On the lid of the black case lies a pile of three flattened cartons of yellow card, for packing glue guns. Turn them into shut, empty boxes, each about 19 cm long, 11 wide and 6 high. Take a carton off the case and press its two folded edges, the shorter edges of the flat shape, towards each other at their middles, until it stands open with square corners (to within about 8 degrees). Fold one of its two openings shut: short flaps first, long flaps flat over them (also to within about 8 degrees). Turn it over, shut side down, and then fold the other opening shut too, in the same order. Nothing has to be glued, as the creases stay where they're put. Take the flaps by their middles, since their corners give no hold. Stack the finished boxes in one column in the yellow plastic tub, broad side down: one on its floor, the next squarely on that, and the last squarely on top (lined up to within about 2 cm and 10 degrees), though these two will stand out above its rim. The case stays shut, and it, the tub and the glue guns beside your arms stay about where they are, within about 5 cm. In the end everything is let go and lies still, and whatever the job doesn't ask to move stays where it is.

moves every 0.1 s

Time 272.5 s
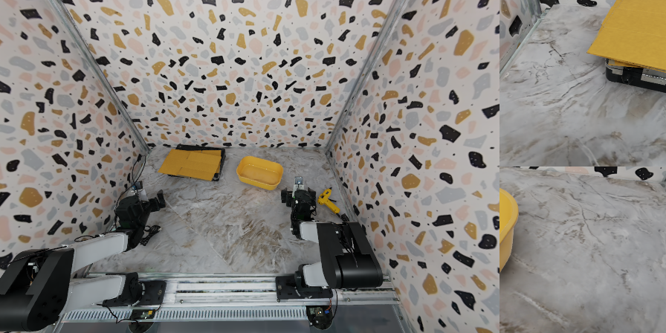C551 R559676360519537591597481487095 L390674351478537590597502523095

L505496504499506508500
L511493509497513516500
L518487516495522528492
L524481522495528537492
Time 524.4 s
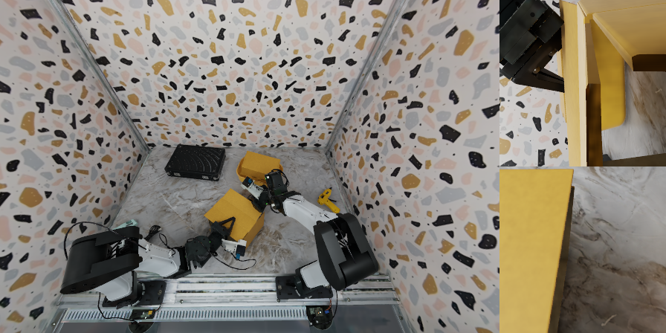C551 R499677346436569535549500587000 L487672320557516581492599486002

R504499505 L501496499
R504499504 L501497499
R502499504 L501498499
R502500505 L501498499
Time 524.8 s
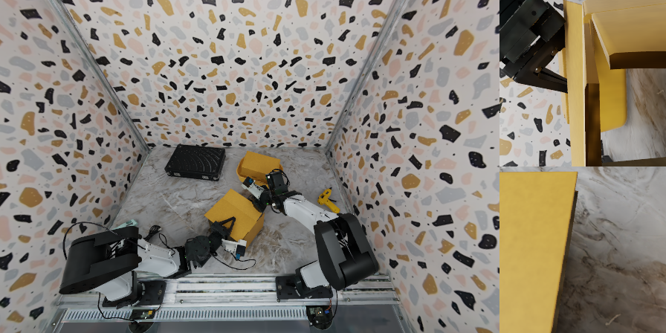C551 R500677345435568534548502588000 L487671320557516580492599487002

R502499506 L501498499
R502499506
R503500506
R502500505
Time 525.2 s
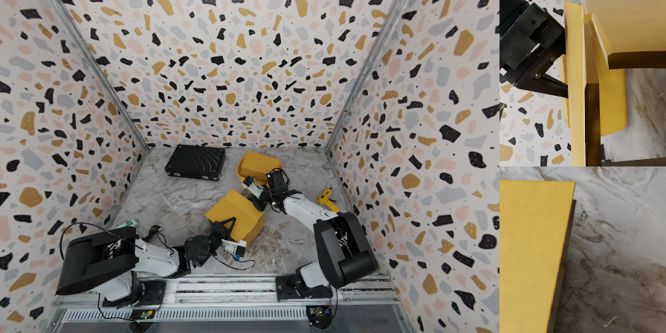C551 R500677346435568533548503588000 L487671320559516579490599487002

R502501503
hold
hold
hold
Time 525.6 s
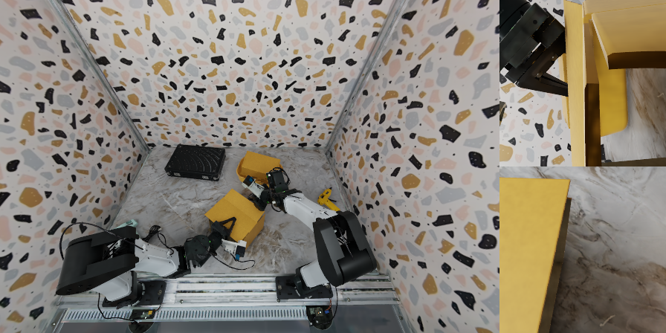C551 R500677346435568533548502588000 L487671320559516579490599487002

R504496503502499503500
R509492505503497507500
R517483510506494515500 L499499500
R521475513509491521500 L499498500
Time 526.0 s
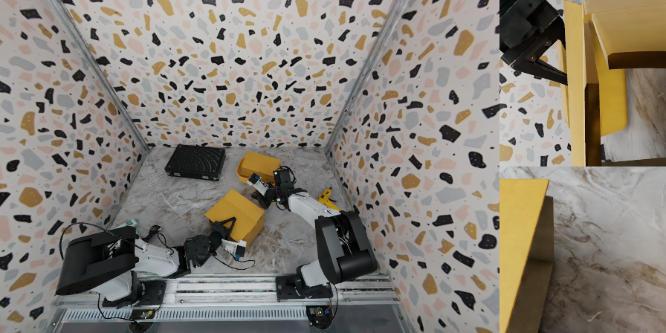C551 R505675349430562534547505588000 L487671320559516579490599487002

R516468515512487525500 L500490500500504499499
R508463515514485527500 L501482501501507498499
R492456517516483528500 L500470502501513498499
R482452517517482530500 L500463501502519498499
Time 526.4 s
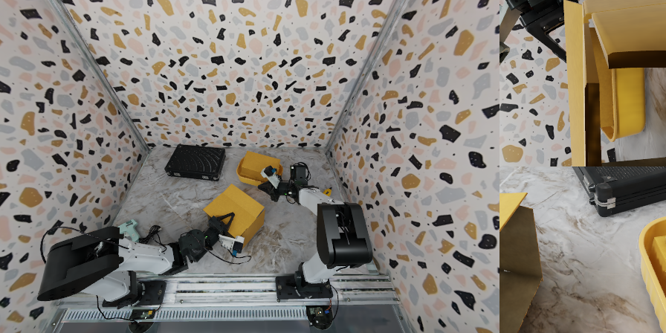C551 R510666356414539532538507592000 L486662322563512577494599489002

R473452517516483530500 L494463504502524499499
R470453517515484531500 L491466506501527500499
R473459512513487525500 L487477509501529501499
R477464505511489519500 L487482508500532501499
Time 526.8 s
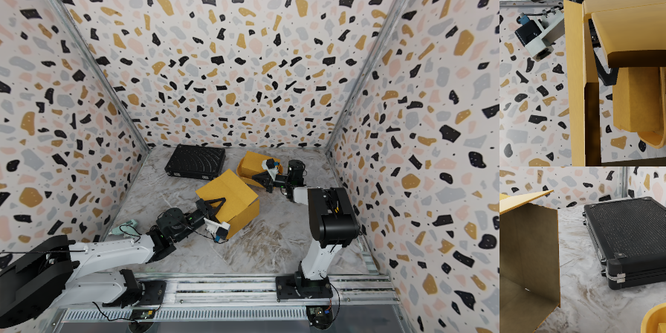C551 R503658363403511524525507597000 L477648330575506566498600494002

R485470500509493513500 L484485509500534501499
R492476497507496507500 L482483509501536500499
R495482497505499504500 L484480505501536499499
R496489498503500502500 L486484502501536499499
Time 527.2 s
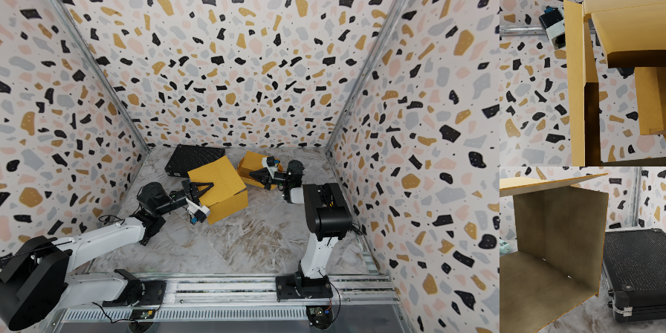C551 R501652363402502519519503598000 L467638340588501547499600499002

R496493499 L493495496498531500499
R496495499 L495502494497526501499
R497497499 L501506490496519501499
R499498500 L503508491496513501499
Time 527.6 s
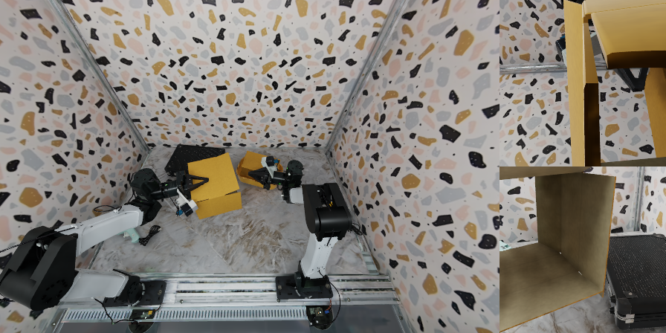C551 R500651362402501518518502598000 L464635341595500530500600501002

L505510493496508501499
L504510497495505501499
L503510500495503501499
L503510501495503501499
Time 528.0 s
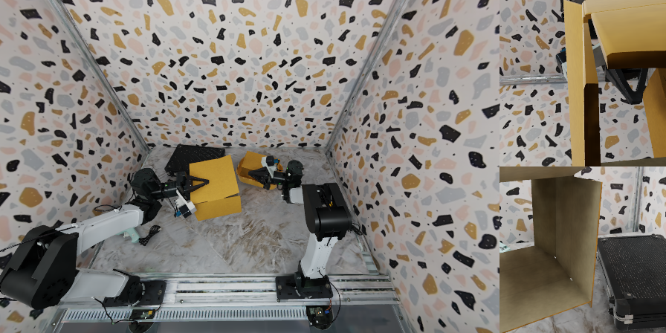C551 R500651362402501519519502598000 L464635339597500524500600501002

L503509501496502501499
L502505501497501501499
hold
hold
